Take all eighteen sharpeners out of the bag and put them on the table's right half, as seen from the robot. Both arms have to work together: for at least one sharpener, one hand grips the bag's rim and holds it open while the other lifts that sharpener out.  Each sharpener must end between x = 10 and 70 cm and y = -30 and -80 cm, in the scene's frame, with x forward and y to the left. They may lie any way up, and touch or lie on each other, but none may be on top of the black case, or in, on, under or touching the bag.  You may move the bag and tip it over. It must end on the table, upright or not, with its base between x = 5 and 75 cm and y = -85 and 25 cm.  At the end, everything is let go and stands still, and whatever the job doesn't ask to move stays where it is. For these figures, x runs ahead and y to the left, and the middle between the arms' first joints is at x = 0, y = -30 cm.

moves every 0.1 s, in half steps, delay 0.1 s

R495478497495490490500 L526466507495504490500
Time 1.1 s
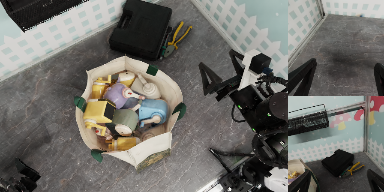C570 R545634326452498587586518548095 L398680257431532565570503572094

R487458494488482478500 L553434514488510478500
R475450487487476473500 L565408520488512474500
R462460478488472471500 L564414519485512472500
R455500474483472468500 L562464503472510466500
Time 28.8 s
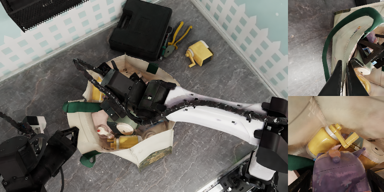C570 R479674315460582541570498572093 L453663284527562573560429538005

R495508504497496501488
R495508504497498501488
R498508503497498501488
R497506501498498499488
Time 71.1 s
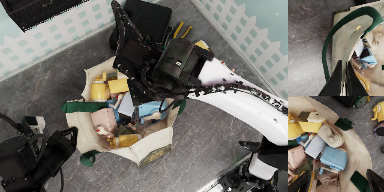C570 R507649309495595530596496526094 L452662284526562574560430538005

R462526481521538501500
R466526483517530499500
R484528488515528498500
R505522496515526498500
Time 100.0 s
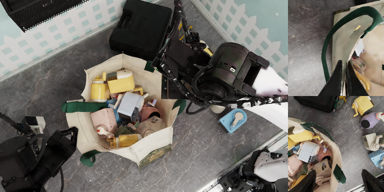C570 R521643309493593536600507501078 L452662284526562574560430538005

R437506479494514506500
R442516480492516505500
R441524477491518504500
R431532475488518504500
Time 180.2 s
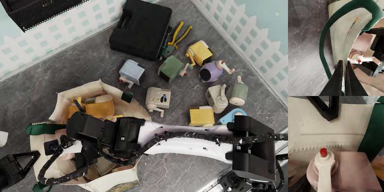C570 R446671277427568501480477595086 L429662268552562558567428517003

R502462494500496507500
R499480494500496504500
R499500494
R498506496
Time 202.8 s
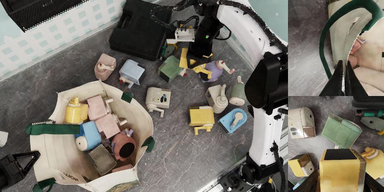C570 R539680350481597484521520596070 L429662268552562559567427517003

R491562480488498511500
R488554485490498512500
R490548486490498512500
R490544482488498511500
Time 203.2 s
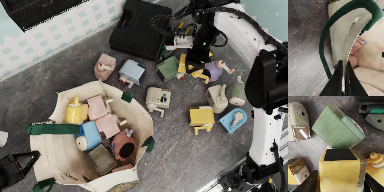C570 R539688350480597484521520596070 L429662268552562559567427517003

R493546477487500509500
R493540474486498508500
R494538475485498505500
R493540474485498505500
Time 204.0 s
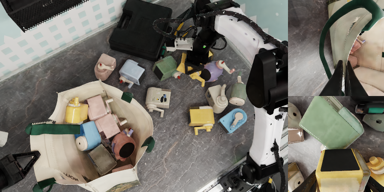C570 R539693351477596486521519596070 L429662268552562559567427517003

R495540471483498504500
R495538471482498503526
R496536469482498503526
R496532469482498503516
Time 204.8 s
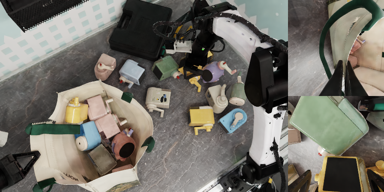C570 R539698349477596482521523595094 L429662268552562559567427517003

R496500483493498503500
R498494492
R498494496
R500494500
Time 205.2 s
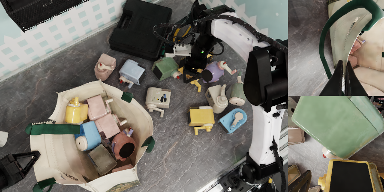C570 R538699347476595478520527594094 L429662268552562559567427517003

R500494500
R501496503
R501496503
R500496504
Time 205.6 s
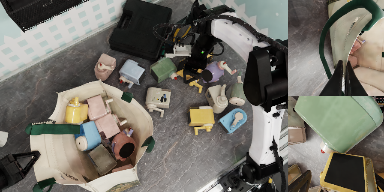C570 R539698347476595478520527594094 L429662268552562559567427517003

R500496504
R500496504
R500496504
R500496504
R500496504
R506450513
R512406522503504499500
R504372512510516499500
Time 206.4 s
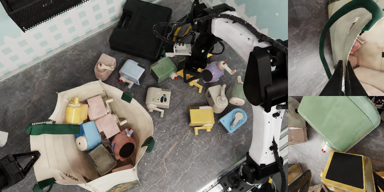C570 R538693349475595480519525595094 L429662268552562559567427517003

R500366486511526498500
R485376445508536495500
R468374435512540496500
R447390419511540498500
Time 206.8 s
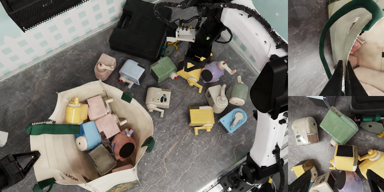C570 R534672346472596491530518594094 L429662268552562559567427517003

R441410413508542498500
R441430413505544496500
R441438418505546496500
R447448431507544497500
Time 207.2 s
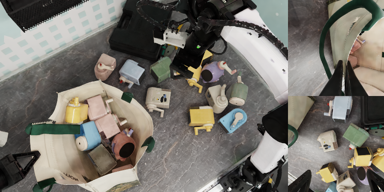C570 R523658332471596498540514591094 L429662268552562559567427517003

R455456443507542497500
R464460456508540498500
R479472477507534500500
R473464478511532502500
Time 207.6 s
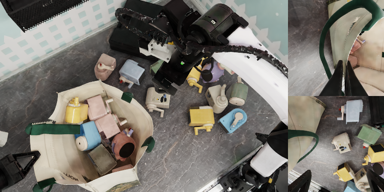C570 R514652318473596502551513585094 L429662268552562559567427517003

R466456476514532504500
R454448464516532505500
R464456475513526506500
R466460476513530506500
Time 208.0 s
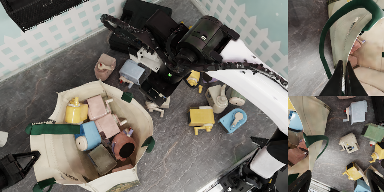C570 R507648310474596506558511581094 L429662268552562559567427517003

R464466475513534506500
R452466467514536504500
R458474476511528505500
R455488481510532504500
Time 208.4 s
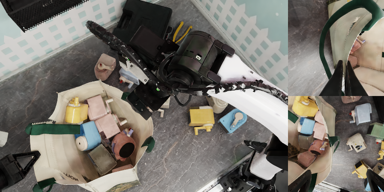C570 R500642301472595511564510576094 L429662268552562559567427517003

R452506482509536501500
R439510473510538499500
R448506481509530501500
R449514487509532501500
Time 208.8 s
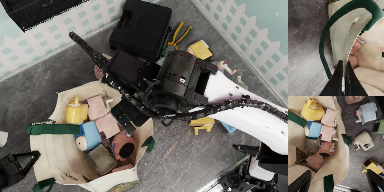C570 R493642293474595515571508570094 L429662268552562559567427517003

R450526490507536500500
R440534483507540500500
R449530487507532500500
R455540493506532499500
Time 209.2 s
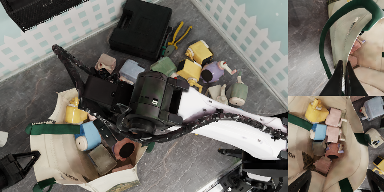C570 R484646286478596518579507561094 L429662268552562559567427517003

R458548499506534499500
R448560496504536498500
R455550500506528499500
R458558499503528499500
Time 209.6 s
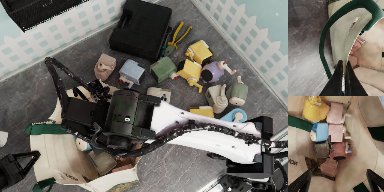C570 R479655282484597518586505552094 L429662268552562559567427517003

R464564505501530498500
R460576508499532497500
R464568508500524496500
R475576506498524496500
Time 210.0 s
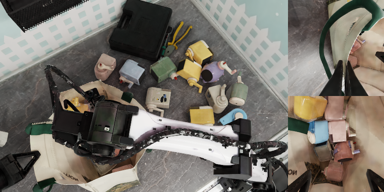C570 R476662281490598517590502543094 L429662268552562559567427517003

R488574504494526498500
R494580501492528497500
R495564504493522500500
R499546509495520504500
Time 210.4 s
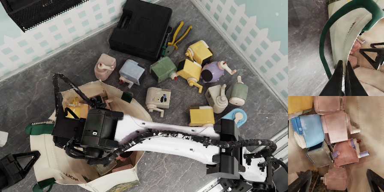C570 R477675278498599512594498534094 L429662268552562559567427517003

R509540513497518505500
R516530512498518506500
R512512515500516512500
R509500515500516512500
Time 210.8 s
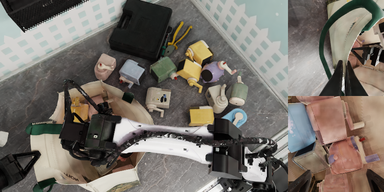C570 R479683277500600509595497530094 L430662268553561559566427517003

R515506514500514507500 L496504500
R520516513500512500500 L494506498
R526520512499512497500 L494506498
R531520510499512494500 L494506498
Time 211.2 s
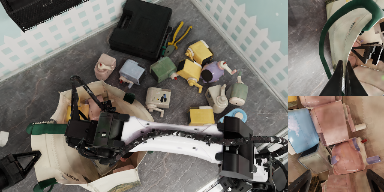C570 R479682278494599508596504528094 L430661268554560559565426516003

R537520509498512492500 L494506498
R537516509499512490500 L494506498
R535512508499510490500 L494506498
R534510510500510488500 L496506500
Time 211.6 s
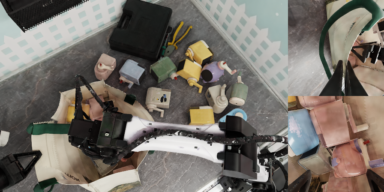C570 R479684278492599507596506526094 L431661268554560558565426516003

R534510510500508488500 L496506500
R534510510500508488500 L496506500
R534510510500508488500 L496506500
R532508509500508488500 L496504500
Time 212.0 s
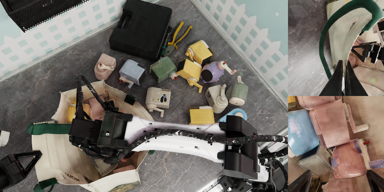C570 R480684278492599507597506524094 L431662268554561558565426516003

R527506505500504488500 L493504500
R522504502499502490500 L491504499
R522504499501500491500 L493504500
R522504499501500491500 L493504500
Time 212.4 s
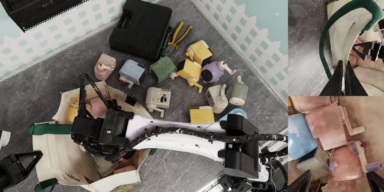C570 R481685279493600507597506522094 L431662268554561558566426516003

R519504500501500491500 L492502502
R514502500500500493500 L492500502
R514502500500500493500 L492500502
R514502500500500493500 L492500502
R514502500500500493500 L492500502
R515502498500500493500 L493498503
R515502498500500493500 L493498503
R515502498500500493500 L493498503
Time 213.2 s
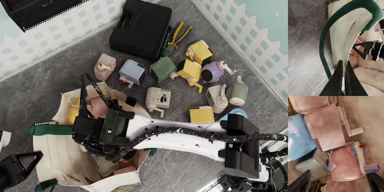C570 R481685279494600507598505522094 L431662268554562558566427516003

R515502498500500493500 L493498503
R514502497500500493500 L493498503
R514502497500498493500 L493498503
R515502498500498493500 L494498501
R514502497500498493500 L494498501
R514502497500498493500 L496498502
R519518496501514487500 L496498502
R523532493505528482500 L496498502
R524554492503528481500 L496498502
R524578492501522479500 L496498502
R522590488497512482500 L496496502
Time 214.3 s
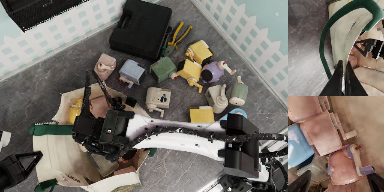C570 R482686281495599511599504511094 L431662267554562557567427516003

R520592487496506483500 L496498502
R519576486496502483500 L496498502
R521568485495502482500 L496498502
R525564483493500481500 L496498502
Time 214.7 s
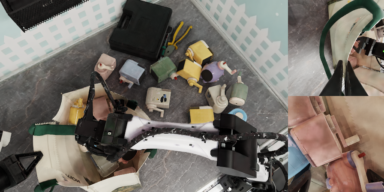C570 R482691282495599512600504507094 L431662267554562557566427516003

R525562483493500481500 L496498502
R526560481494500480494 L496498502
R529558480492500479494 L496498502
R526556481492500479488 L496498502
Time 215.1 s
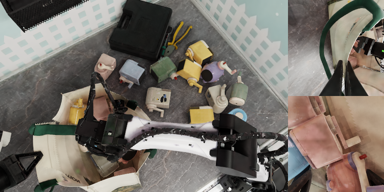C570 R482692282495599513600504507089 L431662267554562557566427516003

R524554480493500481488 L496498502
R521554482492500483488 L496498502
R515552481492498486488 L498496503
R512550481492498486488 L498496503
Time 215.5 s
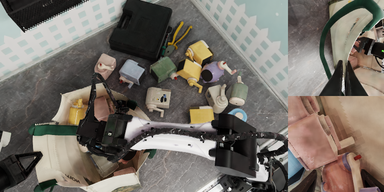C570 R484693282498599513600501507071 L431663267553562557567428516003

R507548481493498489488 L498496503
R502546482492500490488 L498496503
R502546482492500490494 L498496503
R502546482492500490494 L498496503
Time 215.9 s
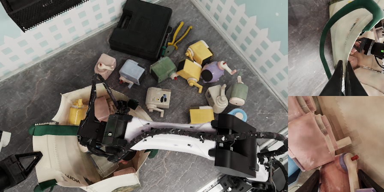C570 R485693282500599513600499507064 L431663267553562557567428516003

R502532482492500490494 L499496502
R502518482492500490504 L499496502
R502490482492500490500 L499496502
R501466484494500491504 L501496503
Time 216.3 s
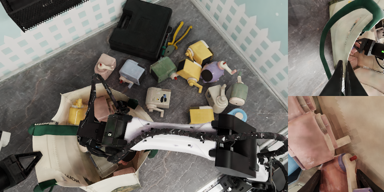C570 R485692282500599513600499507059 L430663267553562558567428516003

R502446485493500493504 L501496503
R500436486494500494504 L502498501
R500500500500500500504 L504498500
R500500500500500500504 L506500502
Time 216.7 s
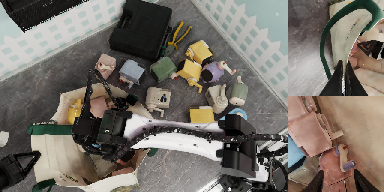C570 R486683281503599511600496507049 L429662268552562558567428517003

R494510501501500503504 L509500501
R489496498501498503504 L506502502
R488496497501498503504 L507502500
R485496498501498506504 L507502500
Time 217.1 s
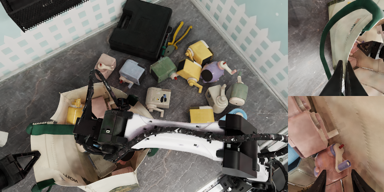C570 R487685281505599511600494507041 L430662268553562559567427517003

R482496498501500506504 L504502500
R481496500500500507504 L506502499
R480496502500500507504 L506502499
R480498502500500507504 L506502499
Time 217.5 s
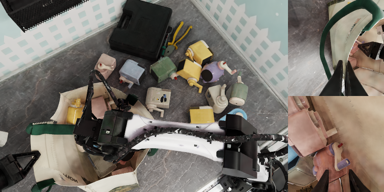C570 R488684280505599511600494508032 L430662268553562559567427517003

R481498500500500507504 L506502499
R482500503501500506504 L508502498
R482500503501500506504 L510500499
R483502504501500506504 L510500499
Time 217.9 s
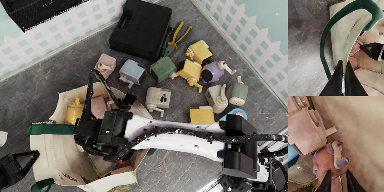C570 R487684280505599511600495507022 L429662268551563559568429517003

R486504503501500506504 L511500498
R489506502501500503504 L511500498
R489506502501498503504 L511500498
R492504502501498503504 L511498498
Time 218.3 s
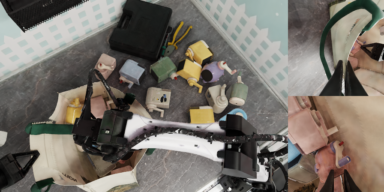C570 R486684280504599511600495507014 L429662268551563559568429517003

R493502500501498503504 L511500498
R496500500501498503504 L511500498
R499500502500498500504 L509498496
R502500501500500500504 L507500497
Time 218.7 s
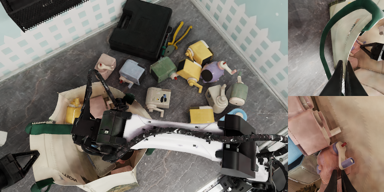C570 R485684280503599511600496507006 L429662268551563559568429517003

R503500499500500500504 L507500497
R503500499500500500504 L507500497
R503500499500500500504 L507500497
L505500496
